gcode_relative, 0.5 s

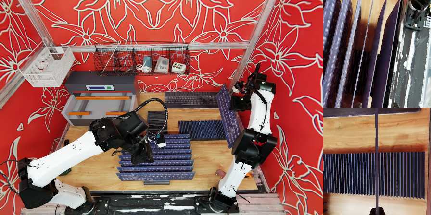R 401 -425 232, 38 17 -91, -1 -98 -19, 2. L 137 -7 242, -4 -53 -85, -97 -17 16, 27. Camera -125 -60 873, 64 1 -76, -1 -100 -2

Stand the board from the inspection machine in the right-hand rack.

T1 G91 G1 X11.9 Y-34.2 Z-21.7 A-7.6 B-0.4 C0.5 S0.0
T2 G91 G1 X-18.9 Y-14.8 Z-14.1 A5.7 B-5.2 C-7.6 S27.9
